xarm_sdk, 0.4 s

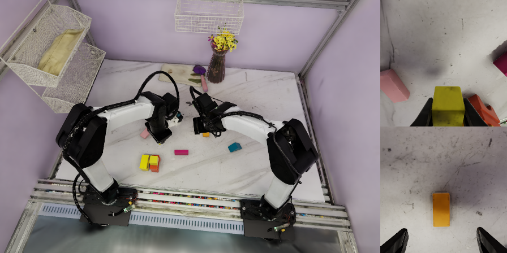R 313 -55 72, 38 7 -92, 21 -98 1, 81. L 241 141 60, -3 2 -100, -73 -69 1, 28. Camera -129 -6 832, 50 3 -87, 9 -100 2
right.set_servo_cartesian([312.8, -55.2, 71.6, 179.5, -22.5, 12.3])
right.set_gripper_position(760)
left.set_servo_cartesian([241.0, 141.5, 59.5, 179.6, 2.0, -46.7])
left.set_gripper_position(266)

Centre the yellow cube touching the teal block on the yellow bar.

right.set_gripper_position(761)
left.set_servo_cartesian([157.1, 187.3, 140.4, 179.8, 0.6, -75.3])
left.set_gripper_position(146)
